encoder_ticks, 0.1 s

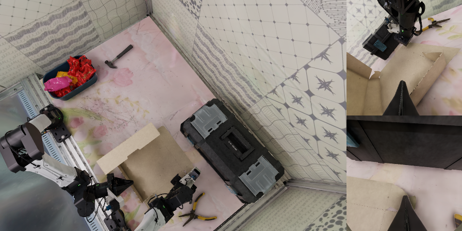R joints -1 98 29 29 -9 -9, 384 -287 20, 76 13 -63, 18 -98 1, 0. L joints -90 123 61 29 -62 11, 150 -153 68, 88 -38 -27, -47 -64 -62, 0. Camera 329 -209 938, 16 21 -96, 80 -60 1
2035,3161,2378,2382,1950,1948,0,1021,3444,2742,2374,1337,2169,0

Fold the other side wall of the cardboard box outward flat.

2024,3192,2348,2433,1930,1937,0,1024,3406,2782,2157,1416,2117,0
